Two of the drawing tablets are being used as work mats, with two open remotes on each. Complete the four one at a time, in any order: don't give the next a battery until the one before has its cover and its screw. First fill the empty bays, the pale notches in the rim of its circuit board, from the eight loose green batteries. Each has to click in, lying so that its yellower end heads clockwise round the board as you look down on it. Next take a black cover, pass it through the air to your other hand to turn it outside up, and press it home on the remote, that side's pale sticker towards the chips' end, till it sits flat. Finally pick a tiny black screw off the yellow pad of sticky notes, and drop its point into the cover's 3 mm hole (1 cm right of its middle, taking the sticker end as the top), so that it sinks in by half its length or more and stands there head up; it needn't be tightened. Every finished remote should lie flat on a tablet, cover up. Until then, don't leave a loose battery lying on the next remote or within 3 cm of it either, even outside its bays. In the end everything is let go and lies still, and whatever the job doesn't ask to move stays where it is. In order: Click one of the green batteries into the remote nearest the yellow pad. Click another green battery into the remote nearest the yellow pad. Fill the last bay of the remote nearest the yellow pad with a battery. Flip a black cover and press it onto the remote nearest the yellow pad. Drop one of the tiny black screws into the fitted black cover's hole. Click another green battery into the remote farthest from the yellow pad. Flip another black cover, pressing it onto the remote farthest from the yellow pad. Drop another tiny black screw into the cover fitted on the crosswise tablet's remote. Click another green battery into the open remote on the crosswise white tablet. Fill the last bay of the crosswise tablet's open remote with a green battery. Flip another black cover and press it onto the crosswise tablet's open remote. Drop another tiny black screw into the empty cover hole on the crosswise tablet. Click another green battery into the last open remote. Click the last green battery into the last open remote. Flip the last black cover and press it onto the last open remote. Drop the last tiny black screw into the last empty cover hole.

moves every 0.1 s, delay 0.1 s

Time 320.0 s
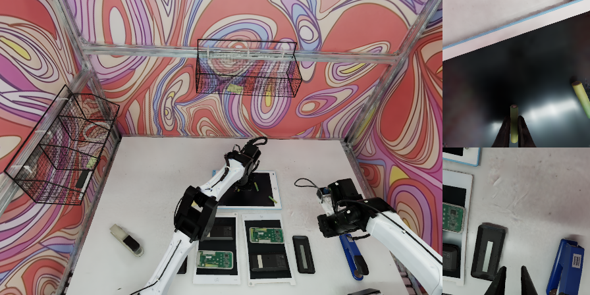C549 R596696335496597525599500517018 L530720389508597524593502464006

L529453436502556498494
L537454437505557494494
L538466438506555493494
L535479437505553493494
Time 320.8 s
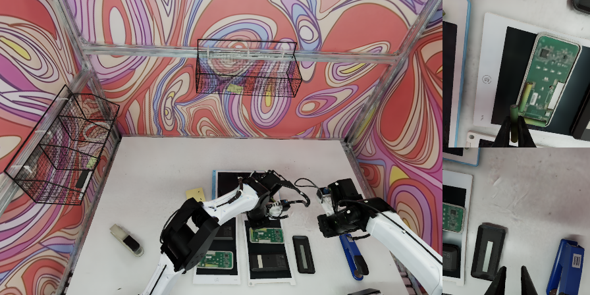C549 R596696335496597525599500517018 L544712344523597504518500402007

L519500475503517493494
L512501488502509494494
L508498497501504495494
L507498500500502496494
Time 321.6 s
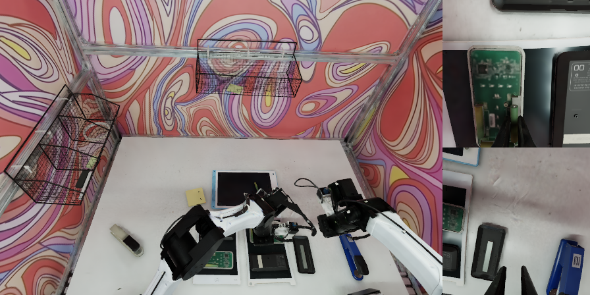C549 R596696335496597525599500517018 L549717334526597501499501400007

L503495500499501497494
L502495500
L503494500
L502495500
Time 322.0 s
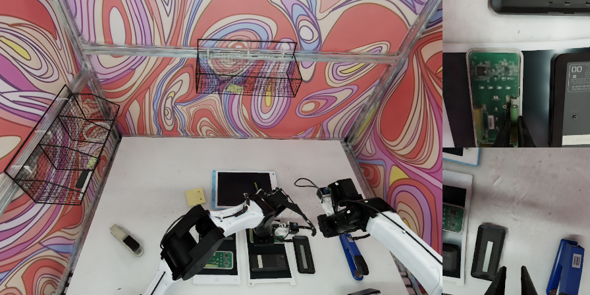C549 R596696335496597525599500517018 L549717334527596500498501400007

L502495501
L501495501
L501495502
L501495502
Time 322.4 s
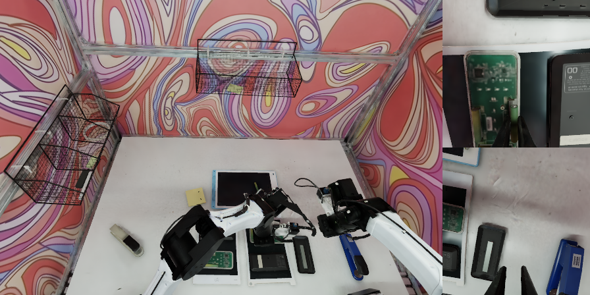C549 R596696335496597525599500517018 L550717333528596499497500400007

L500495502
L500496502
L500497502
hold
hold
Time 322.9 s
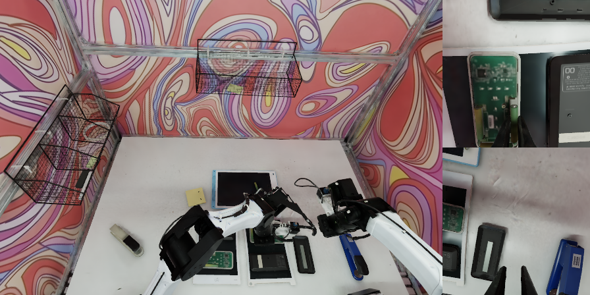C549 R596696335496597525599500517018 L550716334528596500497500400007

hold
L500502501
L501504501499500501494
L501504501
L501504501
L499506500
L499507499
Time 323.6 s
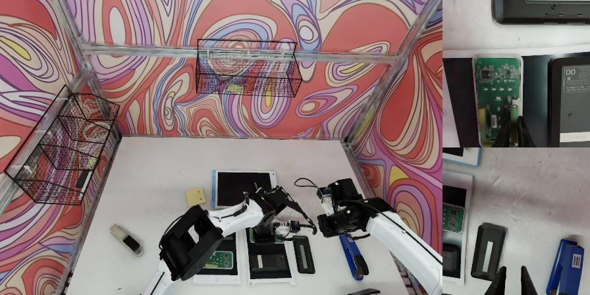C549 R596696335496597525599500517018 L550715334529596500497501400007

L499507499
L499507499
L498508498
L498507498
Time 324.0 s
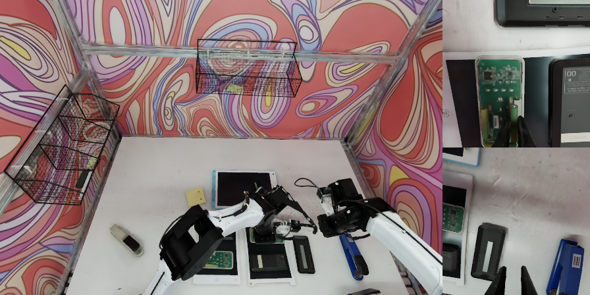C549 R596696335496597525599500517018 L551715335529596500497501400007

L499504499
L499502499
hold
hold
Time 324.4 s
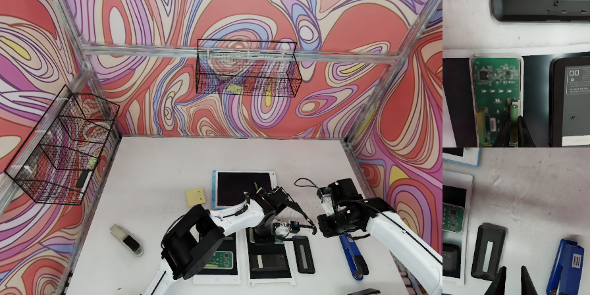C549 R596696335496597525599500517018 L550717334528596499497500400007

hold
L499502499
L498505498500500501494
L498506498
L497508497499500502494
L492514495497500505494
L488519493496500507494
L484524490495500509494
L479529488495500511494
L469539482492500516494
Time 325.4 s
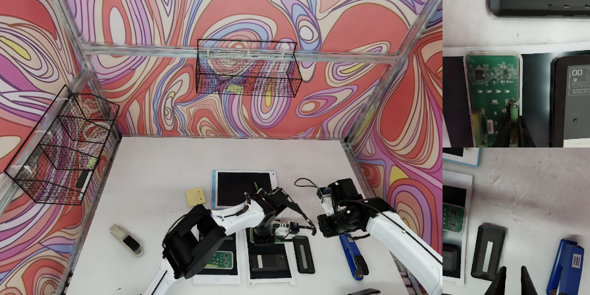C549 R596696335496597525599500517018 L550718334527596498497499400007

L460549477490500521494
L460548477490500521494
L461547477490500520494
L461546477490500520494
L462543478490500519494
L462543478490500519494
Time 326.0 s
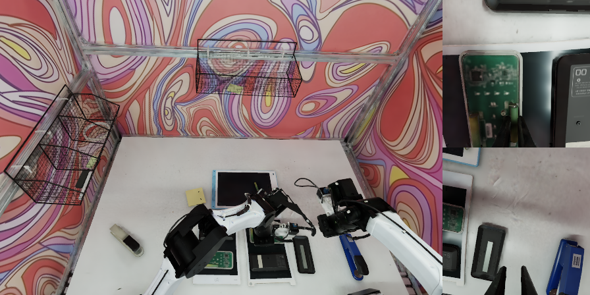C549 R596696335496597525599500517018 L550720334526597498497498400007

L462543477490500519494
L462543477491500519494
L462543478491500519494
L481522489495500510494
L500500500500500500494
L499500500500500500514
L499500500500500501511
L498498500501500500508
L498496500
L498490500502500499500
